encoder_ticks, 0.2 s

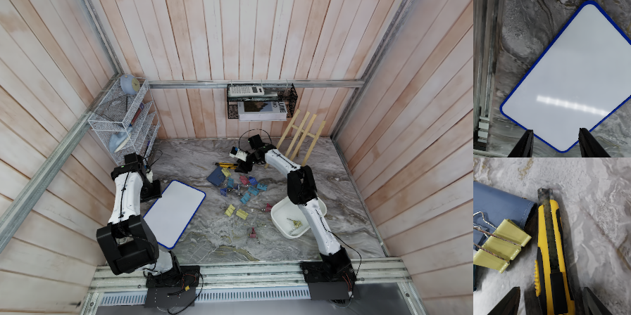R joints 26 154 134 -41 -33 -42, 519 40 20, 15 67 -73, 97 -24 -3, 64. L joints 21 85 72 -68 2 6, 274 405 142, 16 4 -99, 25 -97 0, 42. Camera -121 65 884, 63 -2 -78, -3 -100 0
2341,3795,3578,1584,1670,1573,64,2282,3013,2872,1274,2069,2116,42

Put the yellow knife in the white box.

2346,3815,3606,1593,1677,1591,65,2282,3013,2872,1274,2069,2116,42
